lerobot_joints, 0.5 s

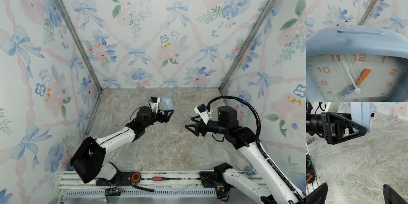R joints 20 51 55 -40 -34 -7, 221 -128 272, 44 75 -49, 76 -61 -24, 73. L joints -39 81 46 26 11 -28, 330 -5 246, 63 -76 -17, -62 -62 49, 89. Camera -122 73 875, 63 0 -77, 0 -100 0
{"right_j1.pos": 20.1, "right_j2.pos": 50.6, "right_j3.pos": 54.6, "right_j4.pos": -39.5, "right_j5.pos": -34.4, "right_j6.pos": -6.7, "right_grip.pos": 79, "left_j1.pos": -38.5, "left_j2.pos": 81.1, "left_j3.pos": 46.5, "left_j4.pos": 25.5, "left_j5.pos": 10.8, "left_j6.pos": -27.5, "left_grip.pos": 96}

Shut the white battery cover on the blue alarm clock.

{"right_j1.pos": 18.8, "right_j2.pos": 48.6, "right_j3.pos": 53.5, "right_j4.pos": -46.4, "right_j5.pos": -17.6, "right_j6.pos": -4.3, "right_grip.pos": 98, "left_j1.pos": -39.5, "left_j2.pos": 92.8, "left_j3.pos": 53.8, "left_j4.pos": 22.8, "left_j5.pos": -7.7, "left_j6.pos": -24.8, "left_grip.pos": 53}
